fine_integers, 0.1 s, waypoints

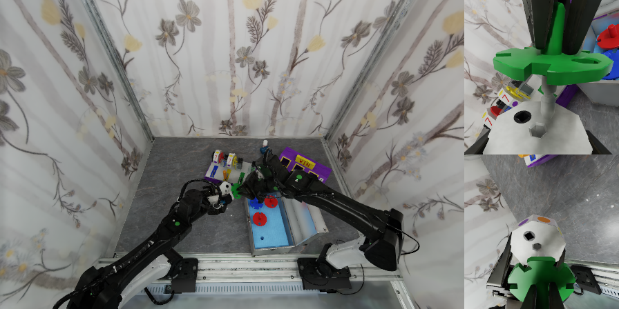R 226 33 252, 23 69 -69, -48 -53 -70, 12. L 245 101 200, 68 -65 -33, -68 -39 -62, 75. Camera -127 73 901, 63 -1 -77, -1 -100 1
22598,3268,25209,-22198,6982,-139,1245,24535,10116,19976,18718,-17173,17988,7452

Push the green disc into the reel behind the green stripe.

23302,3758,25418,-21973,6926,-440,0,24536,10112,19990,18787,-17177,17946,3414
